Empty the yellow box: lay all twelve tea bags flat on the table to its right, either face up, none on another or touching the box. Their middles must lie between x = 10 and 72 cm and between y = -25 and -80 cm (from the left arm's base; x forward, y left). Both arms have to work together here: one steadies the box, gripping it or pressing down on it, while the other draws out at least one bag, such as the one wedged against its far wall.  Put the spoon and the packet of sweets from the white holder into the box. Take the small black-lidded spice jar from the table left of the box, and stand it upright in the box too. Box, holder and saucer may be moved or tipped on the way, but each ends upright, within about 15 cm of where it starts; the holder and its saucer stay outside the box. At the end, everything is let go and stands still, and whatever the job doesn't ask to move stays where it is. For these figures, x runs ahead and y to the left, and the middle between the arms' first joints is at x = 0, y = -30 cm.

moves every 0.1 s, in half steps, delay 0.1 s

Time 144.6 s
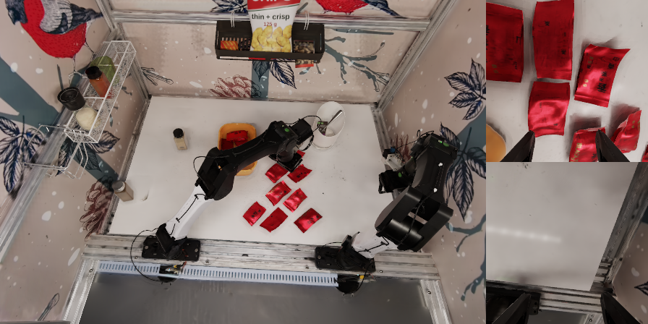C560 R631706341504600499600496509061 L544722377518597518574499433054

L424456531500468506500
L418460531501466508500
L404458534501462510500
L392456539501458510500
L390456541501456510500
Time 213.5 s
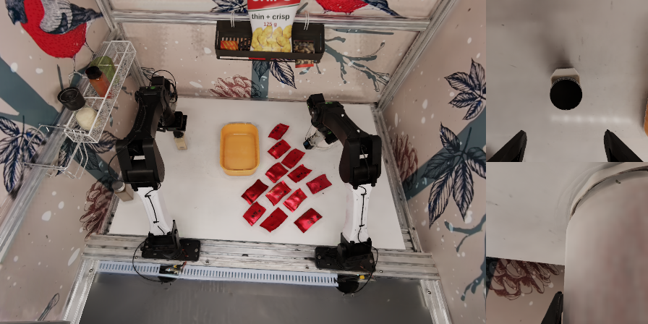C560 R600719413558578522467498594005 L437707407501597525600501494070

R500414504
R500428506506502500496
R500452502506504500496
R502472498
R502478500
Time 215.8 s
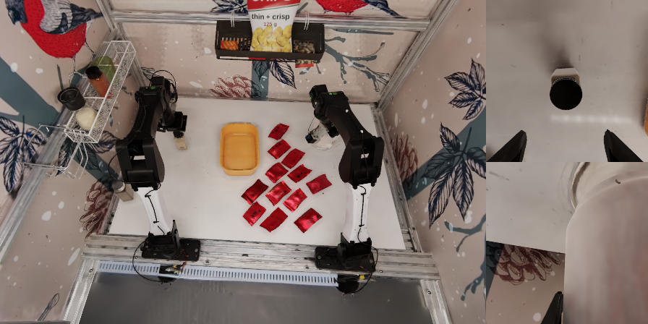C560 R600709413559578522469497595005 L437707407501597525600501494070

R449490511534524524496
R433488514540526529496
R425484519544528535496
R425484519545530537496
R427486519545532539496
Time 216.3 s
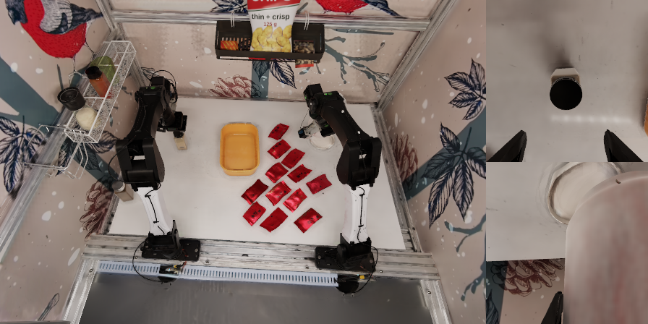C560 R592707414553580529485476596005 L437707407501597525600501494070

R427490521543532541496
R425492521543532543496
R423492521541532543496
R421490521539532546496
R421490521539532546496
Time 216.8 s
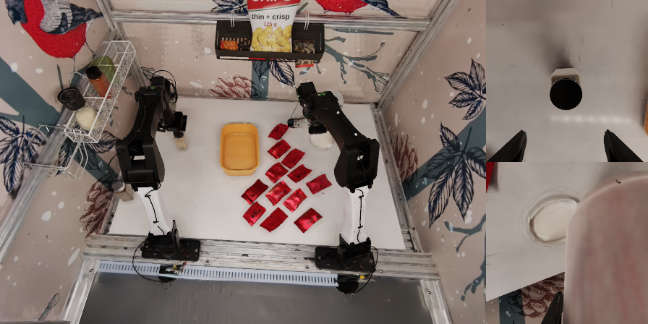C560 R581706416545581537510454588005 L437707407501597525600501494070

R421486523539532548496
R421484525539532550496
R420482525537532552496
R420484525536530552496
R418484526536530554496
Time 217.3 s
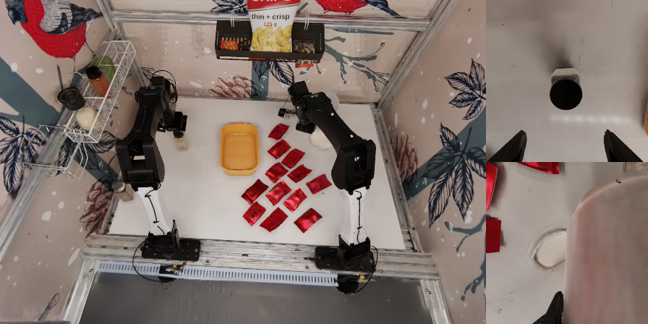C560 R572705417536582544534444576005 L437707407501597525600501494070

R416482526536530556496
R416480526534530556496
R414476528532528558496
R414476530532528558496
R414474530530528560496
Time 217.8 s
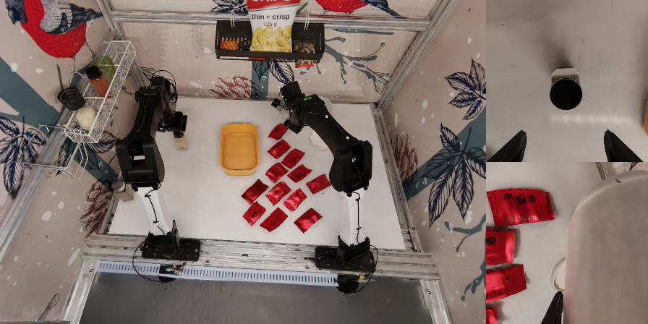C560 R560706419524582551561446558005 L437707407501597525600501494070

R412474530528526560496
R410474528526526562496
R410474528524524563496
R408474530524524563496
R408476530522524563496
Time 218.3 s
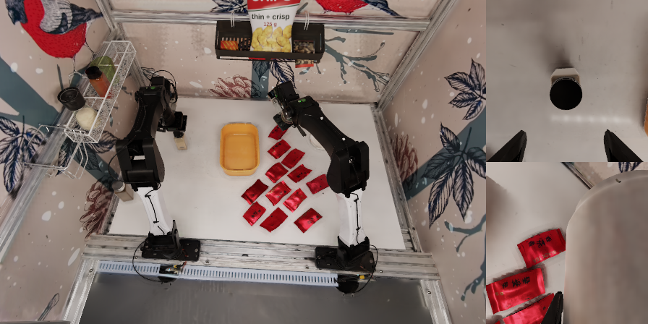C560 R547705421509581559585463537005 L437707407501597525600501494070

R408476530520522565496
R406480530518520565496
R406482532514520565496
R404486530512518565496
R402488533510518565496
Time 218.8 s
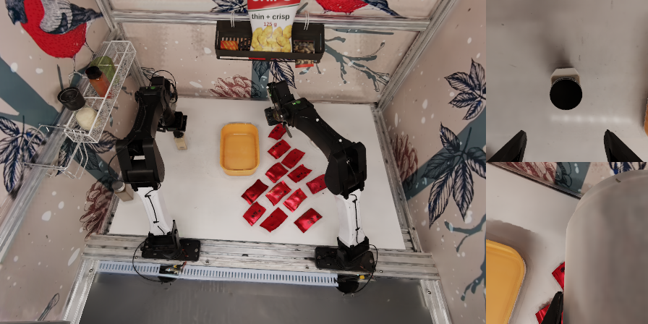C560 R535702422495577564598490519005 L437707407501597525600501494070

R404490534510514563496
R410494534508512558496
R418490533507508552496
R434488530509504540496
R440486528510502535496
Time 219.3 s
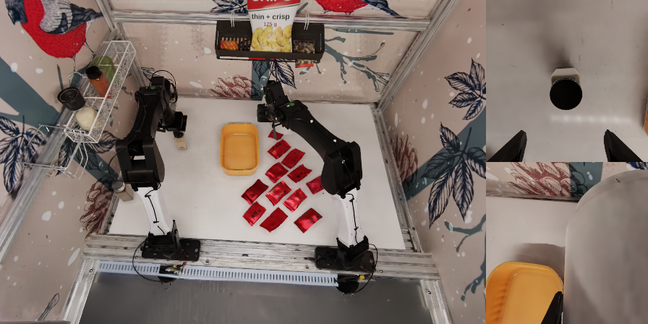C560 R525703424484574565599515508005 L437707407501597525600501494070

R444486526510500531496
R442488526510498529496
R441490524508496528496
R441492524508496528496
R443490524510496527496
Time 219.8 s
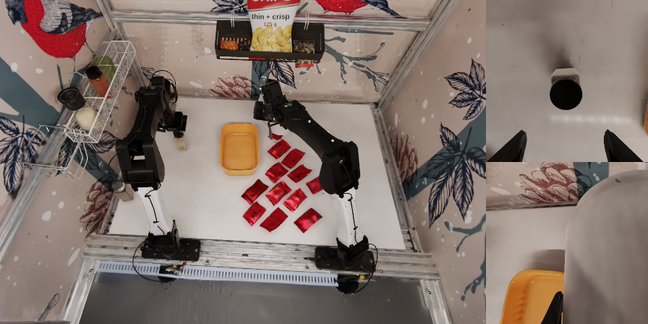C560 R521702425478572566596527503005 L437707407501597525600501494070

R447490522510496525496
R453490521509494521496
R457492519509494515496
R461494519511492513496
R463494518511492511496
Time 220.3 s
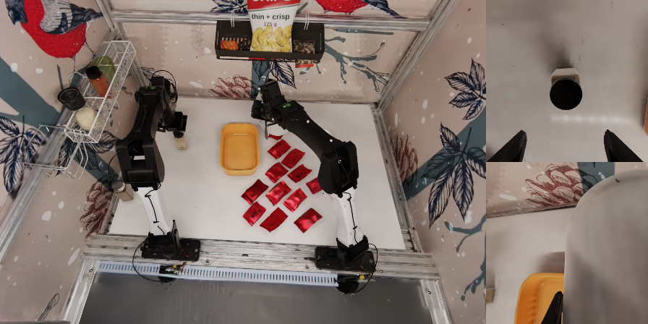C560 R518702426475570567594533500005 L437707407501597525600501494070

R465494518511492511496
R465496516511492509496
R469496516509492509496
R477492514509494507496
R487486511508496505496
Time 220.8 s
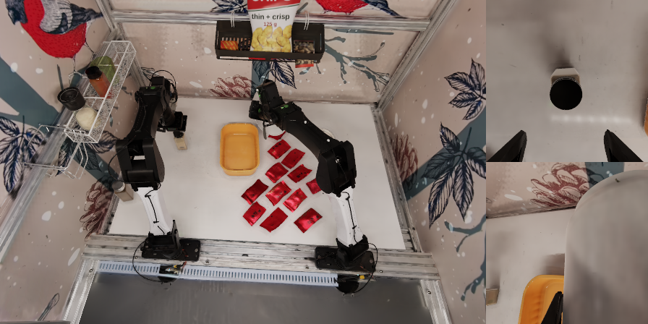C560 R515703427472569567593536503005 L437707407501597525600501494070

R495482508508498503496
R498486506
R502492502
R504496500
R504498498
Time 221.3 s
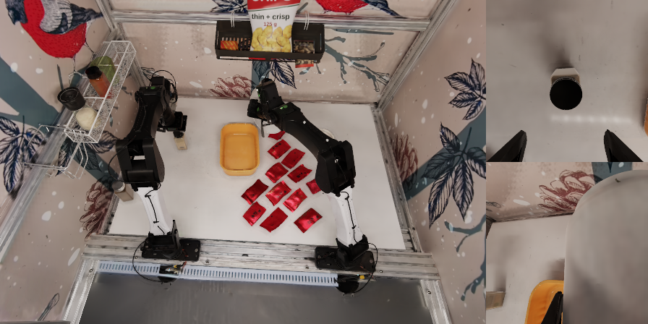C560 R513702428469565569592538505005 L437707407501597525600501494070

R504498498
R504498498
R504498498
R504498498
R504498498
R504498498
R504498498
hold
R482496503495504516496
R460492507494508530496
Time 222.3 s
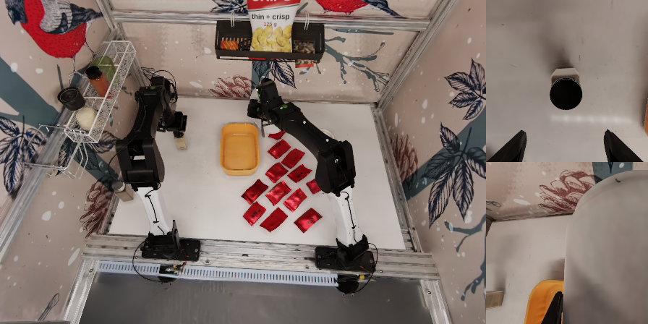C560 R513702428469565569592538506005 L437707407501597525600501494070

R441488512491510547496
R425490517490512555496
R415500518486510557496
R413510518482508559496
R415512516478508560496
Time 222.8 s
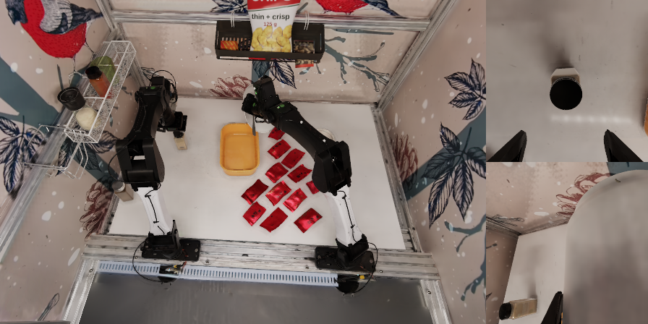C560 R504698430458559569580560498005 L437707407501597525600501494070

R417508516478506560496
R418504505484504559496
R419506491492502559496
R439516460511500549496
R457524433527498538496
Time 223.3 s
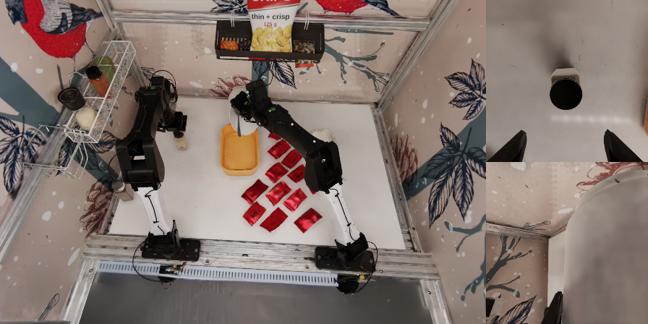C560 R489702430443548567556582489005 L437707407501597525600501494070

R478496417544496529496
R486476417552496527496
R487486421553498521496
R493492424555498516496
R497492430551500515496
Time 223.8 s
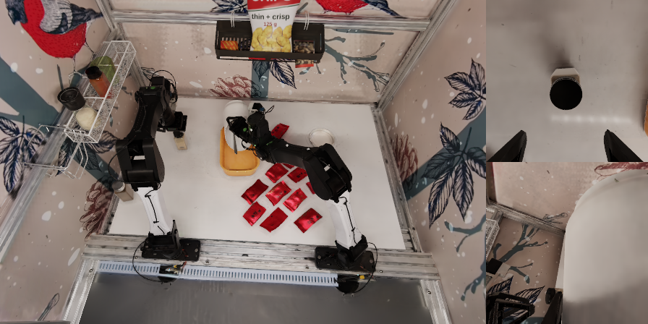C560 R487707415437525574547587511005 L437707407501597525600501494070

R504490434549500513496
R504484446545502513496
R505476454543502513496
R506474464541502513496
R506490464535502510496
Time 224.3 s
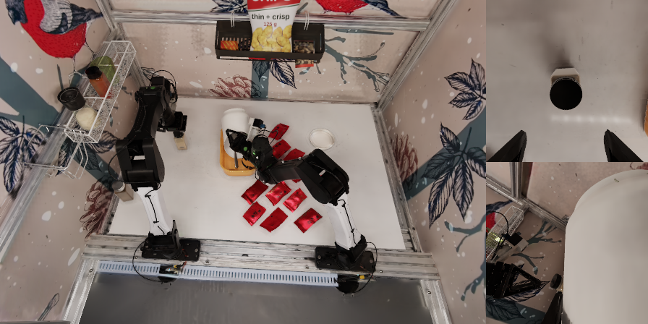C560 R487706404436501577542584535005 L437707407501597525600501494070

R506508472530502506496
R504518476526502504496
R501518492526500502496
R502518504526500502496
R500514524524500500496
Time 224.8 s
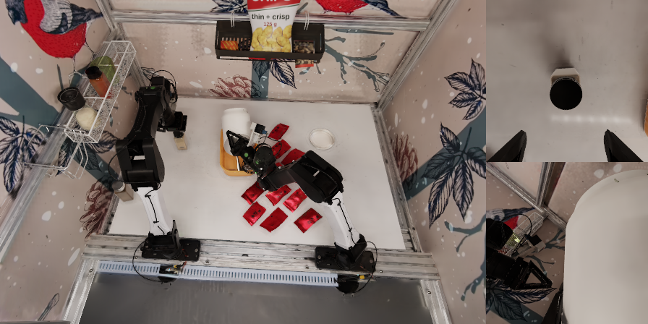C560 R488706401437486576540578548005 L437707407501597525600501494070

R497504540522498503496
R498494554520498503496
R500494560516498501496
R498502558510496499496
R492510555506494496496
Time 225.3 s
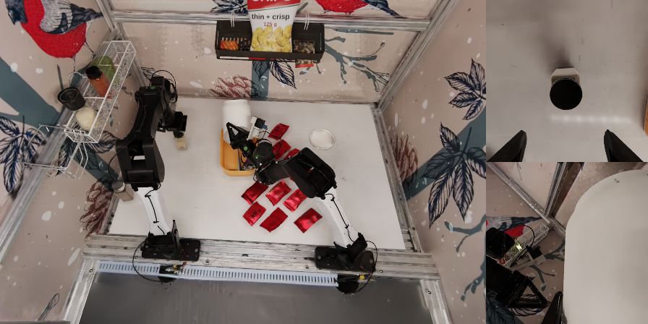C560 R488700412439473575538573557005 L437707407501597525600501494070

R487512551495494492496
R485512551487494491496
R483506553469494488496
R484496555453494487496
R485486553443494488496
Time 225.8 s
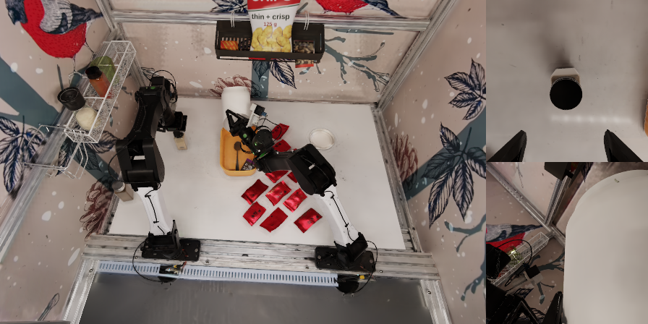C560 R487696421439476575539574555005 L437707407501597525600501494070

R491462547443494492496
R496466530460494497496
R499492516472496496496
R498524506480496495496
R496536504484496495496
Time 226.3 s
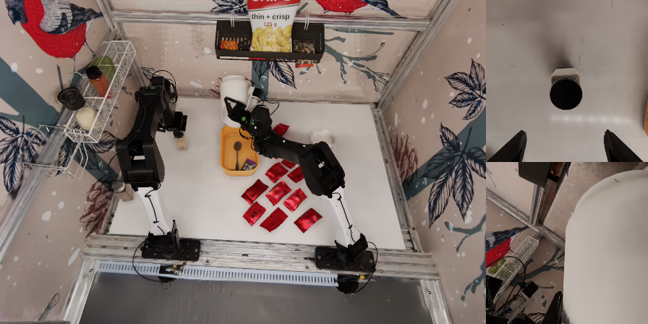C560 R486689427438496578541583538005 L437707407501597525600501494070

R496522502490496499496
R498514502492496501496
R498508502496496500496
R500504502
hold
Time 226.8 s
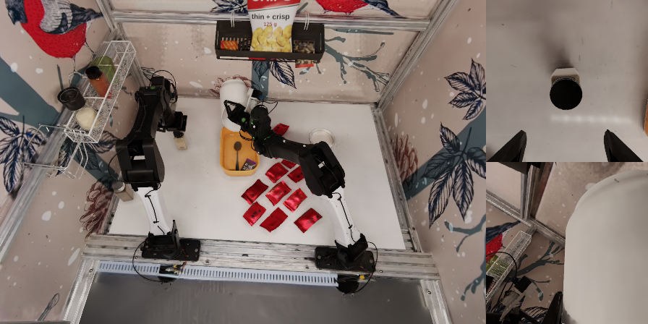C560 R485692427436500577542584534005 L437707407501597525600501494070

hold
hold
hold
hold
hold
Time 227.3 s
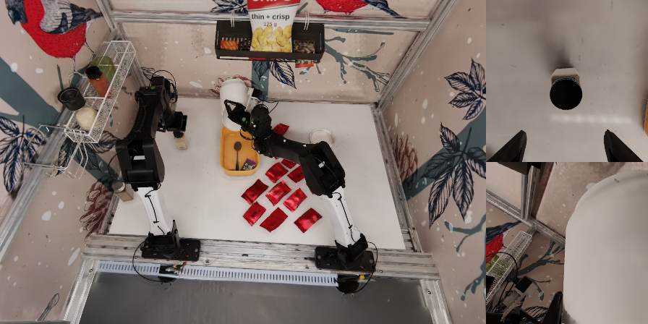C560 R485691427436500577541584535005 L437707407501597525600501494070

hold
R518508499503506486496 L501528512498494500500
R538512495504512472496 L501556522498490500500
R538512495504512472496 L501556522496490500500
R550510493504516464496 L500580524496490500500
R558496492509518459496 L500594528496492500500
R551490489508516463496 L500584524496494498500
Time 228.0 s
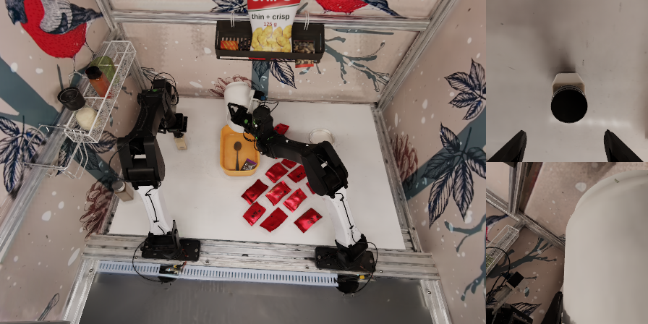C560 R490696427439508579553578534005 L436712409499597525600501498070

R557490490509516459496 L502580526
R563498490507516453496 L502572526
R571512487506518445496 L501564522
R577516487504518440496 L503558516
R577516487504516438496 L503544512
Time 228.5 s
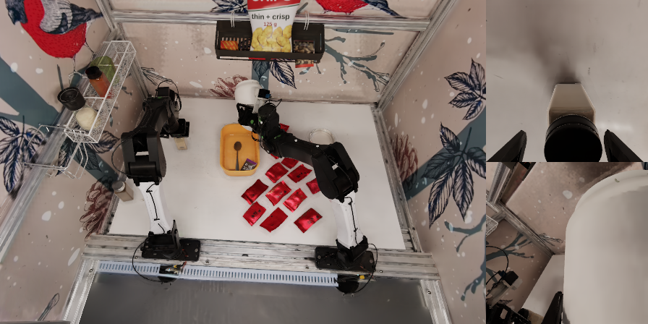C560 R501695426449518584575558532005 L436724412499597525600501499070

R579518485502514436496 L503534508
R579520483502512436496 L504530506496498500460
R581522483500512434496 L504530502496498498460
R581524481498510434496 L504530502494498498460
R581526481496508434496 L504530500494498498460
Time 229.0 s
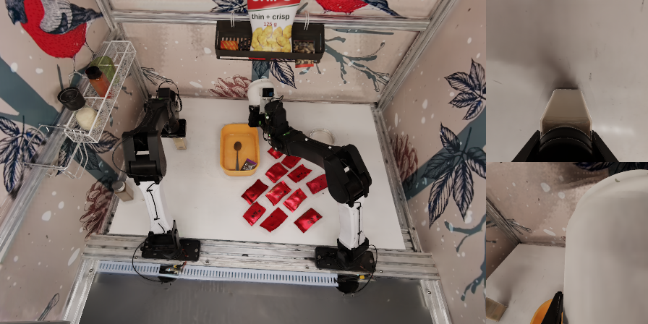C560 R514696425463532587591528529005 L436724413498596526600502500041

R581526479494506434496 L504528498494500498460
R581526477492506432496 L502528498494500498460
R582526474490504433496 L502528498494500498490
R582524474490502433496 L504528498494500498490
R583520476490500435496 L504504498494500498490
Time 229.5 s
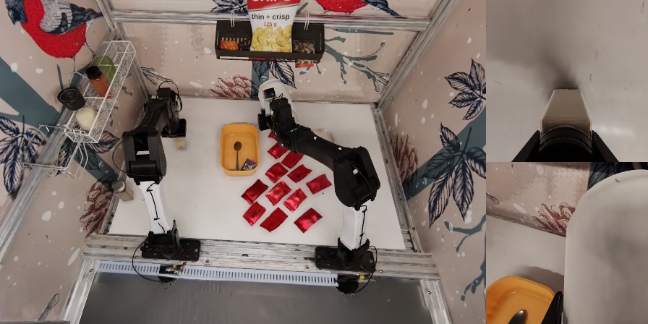C560 R526698423476544586596499528005 L436724413498596526600502500041

R583516476488498435496 L504482498494500498490
R581512477488496437496 L508452495494500498490
R579506477486496437496 L514426493
R577498479488494439496 L524400494
R575492479488494443496 L534390496
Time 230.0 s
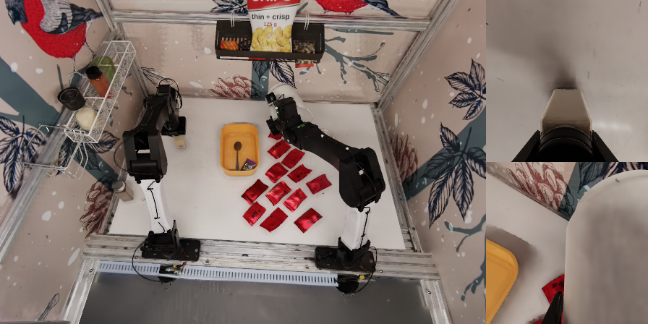C560 R539702421491557582589468533005 L436720414498597523600502500041

R561488480491496454496 L529414490
R563490480487494455496 L525432482
R565492478485492451496 L519444479494498500490
R573494477482490447496 L511456483
R579498475480490443496 L505466490
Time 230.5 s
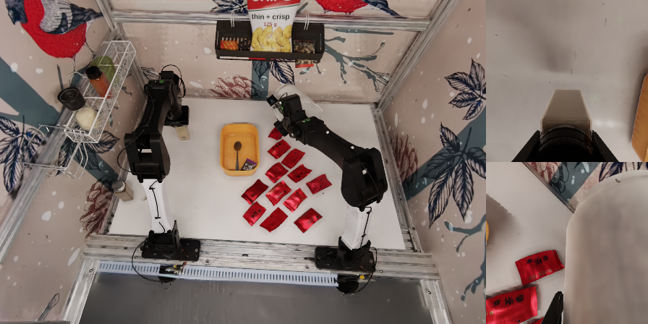C560 R549702420503564576573447542005 L442706414499597524600501500041

R580504473476488441496 L501478490
R578504473474486442496 L498480494
R578508473472484442496 L498480498
R578516473468484442496 L498478500
R578524471464484442496 L498480500
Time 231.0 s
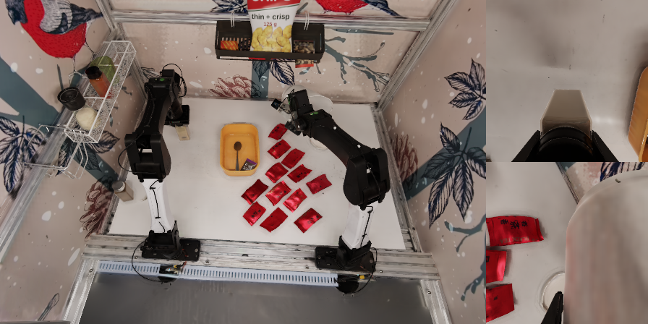C560 R560700419514569571553434553005 L443705413499597522600501500041

R576530471462482444496 L500484500
R576538469458482445496 L500490500
R576542465456480445496 L500492500
R576538465454480445496 L500492500
R576536465452478447496 L500494500
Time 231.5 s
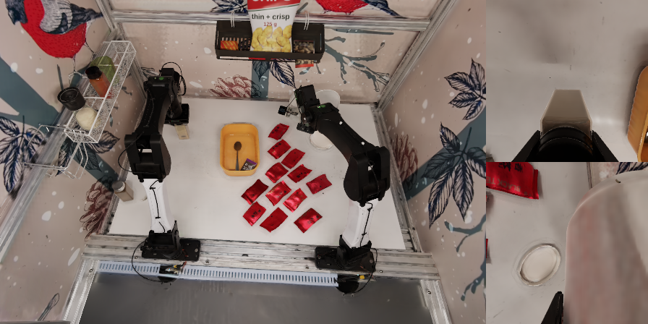C560 R572701418528575560525434571005 L442704413499597523600501500041

R576534467453478449496 L500496500
R576534465451478449496 L500496500
R576534461449478451496 L500496500
R574534461447476451496 L500496500
R573532459445476454496 L500496500
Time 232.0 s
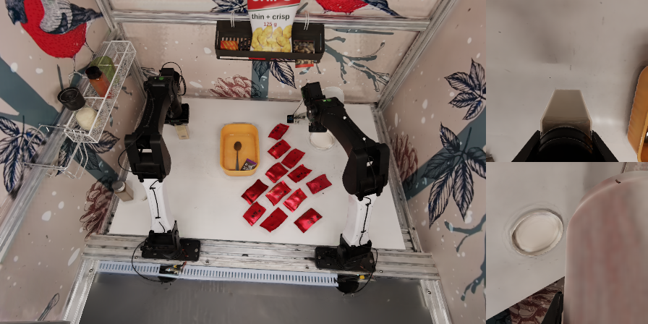C560 R582702418537578550502445584005 L442704413499597523600501500041

R573530459445476456496 L500496500
R555526460454482465496 L500496500
R552526461456482467496
R548524461458484469496
R546524463458484471496 L500496500
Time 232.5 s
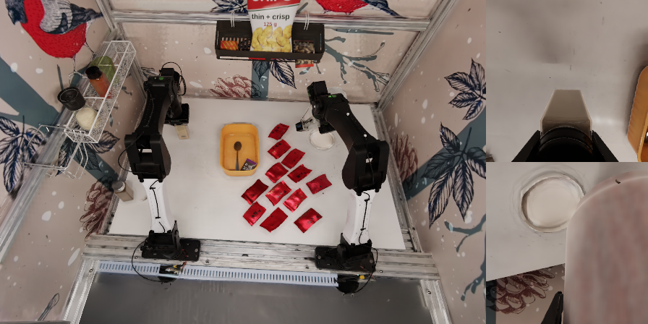C560 R591705417546580540481465592005 L442704413499597523600501500041

R542522465462490474496
R538522465464490478496
R534520464466492478496
R534520464466492478496
R534520464466492478496
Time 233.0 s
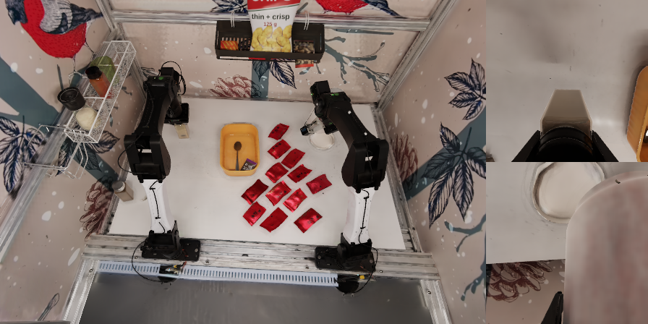C560 R595706417549580535474476593005 L442703413499597524600501500041

R536520466466492478496
R534520464469494480496
R528518466473496484496
R522518466477498485496
R516516467479500487496
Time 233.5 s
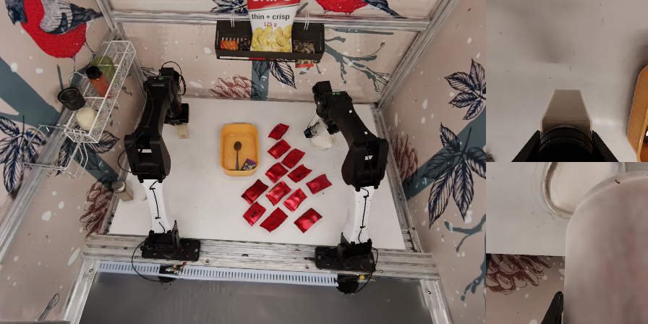C560 R598706417552580531468484593005 L442703413499597524600501500041

R516516467479500487496
R516516469479502487496
R516516469481502487496
R512516471483502489496
R508510475487500493496
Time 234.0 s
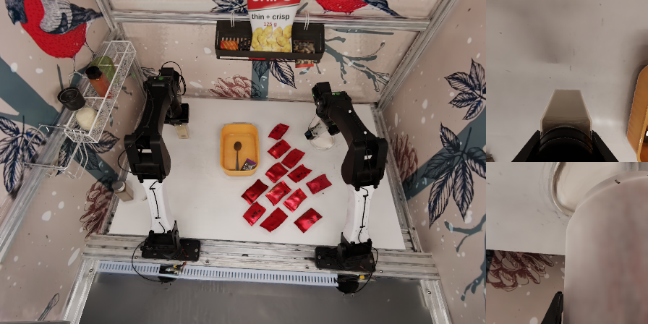C560 R599707415554579528468488594005 L442703413499597524600501500041

R505508482490500497496
R501510488492500499496
R499506492
R498506496
R498504500
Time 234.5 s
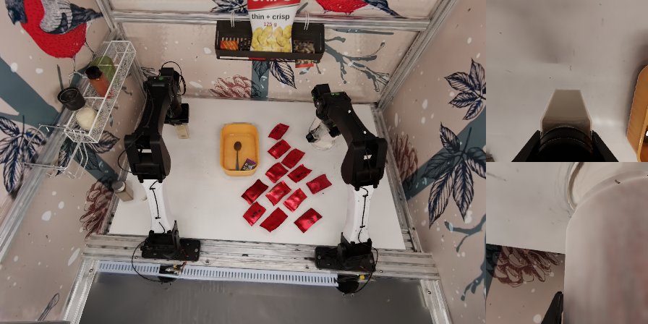C560 R600708413556579524468494595005 L442703413499597524600501500041

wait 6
R500520500 L530500496
R500538500 L559500490
R498534502 L555500490
R499524508 L565494490
R497516514510500501496 L564490492
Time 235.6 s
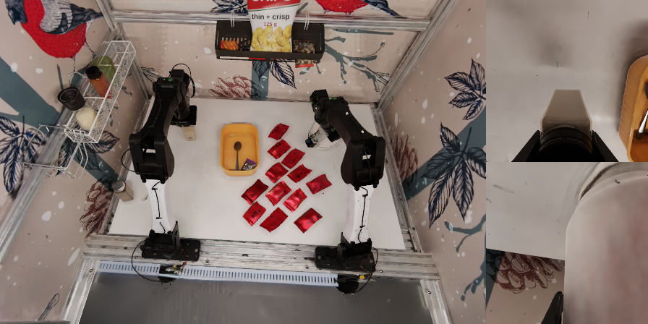C560 R600714411557580521468497595005 L453705411500598522600501496041

R497520512508500501496 L573490489502494500490
R497512508506500502496 L551490491502494500490
R499504512508500501496 L559492488
R499504510506500502496 L561492488502492502490
R499506508 L571492487502492502490
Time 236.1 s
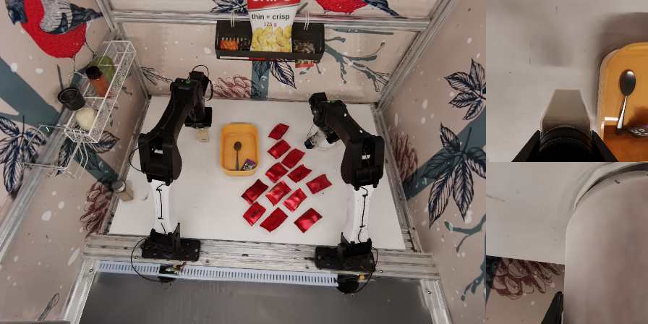C560 R600718412557579523468496595005 L465704409500597523600501497041

R498502506 L553490490502492502490
R498504506 L560492492500494500490
R498508504 L560496494500492502490
R498508506 L570500491498492502490
R498506506 L552514493494492504490
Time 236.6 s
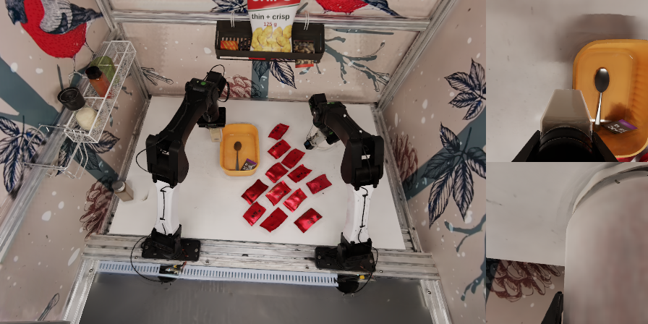C560 R600719412557579523468495595005 L480700407501596527600500497041

R498504506 L559524488492494505490
R498504504 L559526488492492507490
R498504504 L571522489494492506490
R498504504 L552518495494492506490
R498504502502500502533 L555526488492494507490
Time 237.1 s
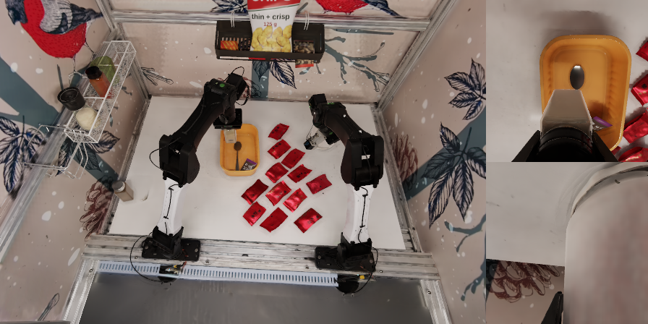C560 R600719412557579524468495595005 L495701405502596527600499496041

R498502502502500502533 L555532486492492507490
R498502500500500502522 L559538488493492509490
L547564491493492509490
L535586490493494509490
L514582493493494509490
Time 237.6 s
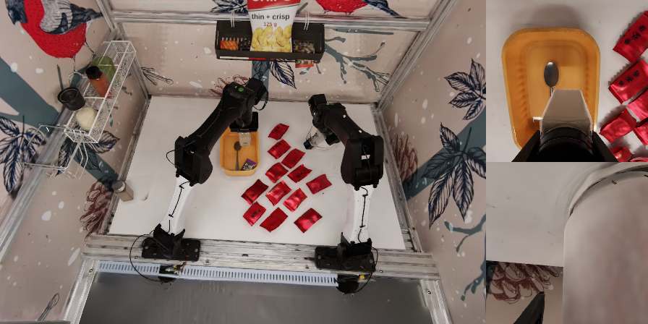C560 R600720413556579524468494594036 L507707402501597524600500496041

L504584504498494504490
L503576516506494500490
L501556516506494500490
R482476495 L503530518510496497490
R467452488 L508508524514496495490
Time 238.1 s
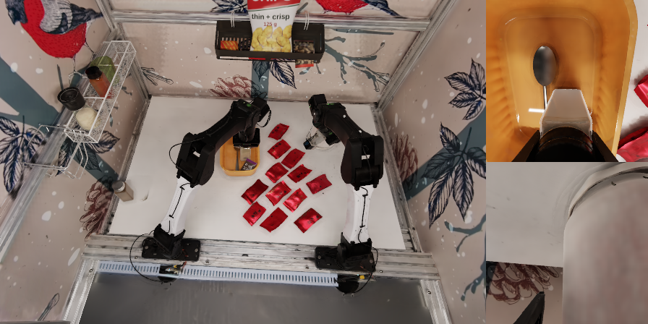C560 R600720413556579524468494595036 L507723400497598519600503497041

R459426487 L501512516510496499490
R453412483 L497510510506496502490
R461414481 L497514510504496502490
R476422478 L495520508
R488432475496502496500 L494526506
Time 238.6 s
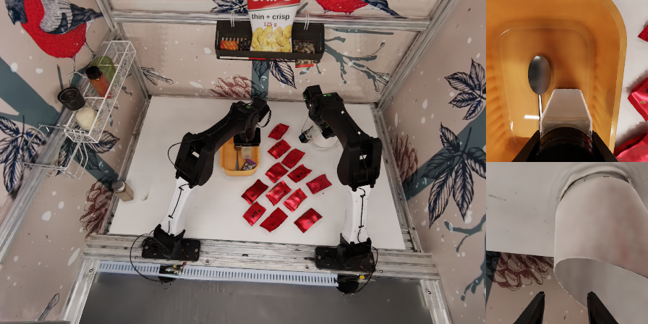C560 R592706413555579527468491594036 L508724401499597523600502497041

R497454478496502496500 L494526506
R499478482494502494500 L496526506
R499494486494500494500 L496526506500496504516
R499496492 L496526504500496504516
R498496498 L494526504498496504514
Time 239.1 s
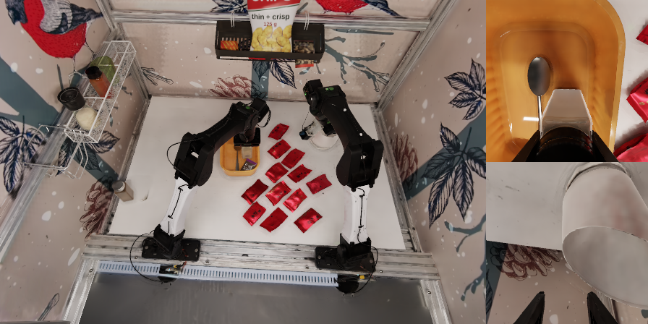C560 R592700410555580525468493595036 L508724402500597525600501497055

R498496500 L490522503496496504500
L492520501496498504500
L494518498496498504500
L494518498
L496516498
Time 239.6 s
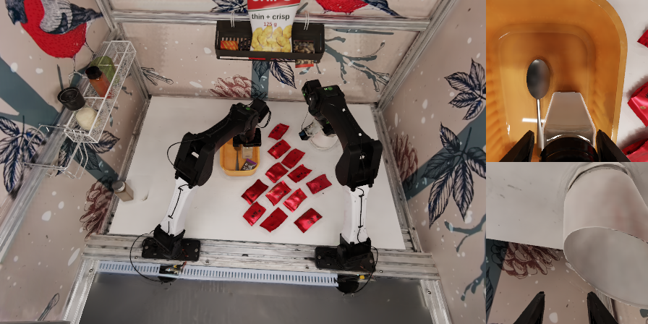C560 R591700410556579524468494594036 L508725402499597525600501498056

L496510498
L498502498
L497476492
L499452486
L499424480
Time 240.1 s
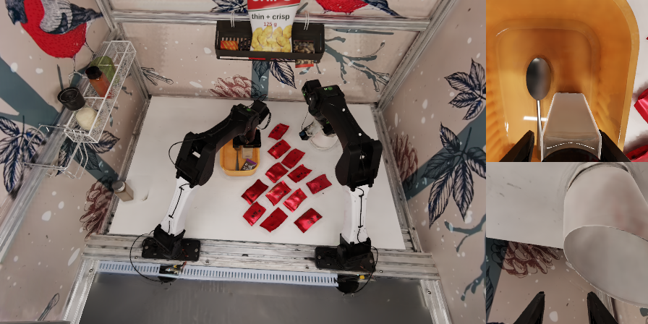C560 R592700410557579525468494594036 L508727401498597523600503499056

L499398478
L497398478
L486408469
L479416461
L477420461
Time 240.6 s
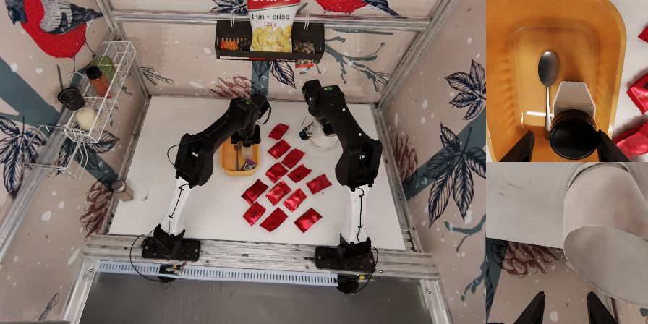C560 R592700410557579524468494595036 L506716399496598522600504500056

L478428463
L482442469
L484454473
L484460477
L487458479
